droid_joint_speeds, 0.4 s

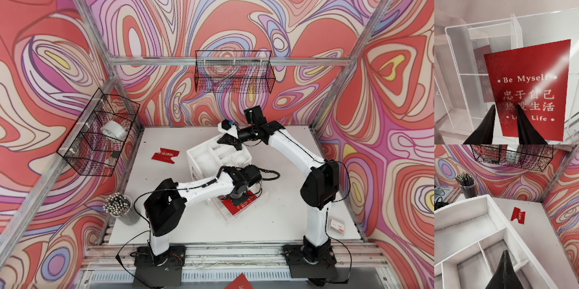R joints 29 116 111 -39 -49 -45, 391 58 269, 5 89 -44, 99 1 13, 0. L joints -60 105 81 -56 -10 3, 221 -8 95, 24 -6 -97, -85 -49 -18, 29. Camera -123 75 879, 63 -1 -77, -1 -100 0

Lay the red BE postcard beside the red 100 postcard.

[0.00, 0.00, 0.00, 0.00, 0.00, 0.00, 1.00, 0.01, 0.24, 0.32, -0.35, 0.30, 0.01, 0.19]
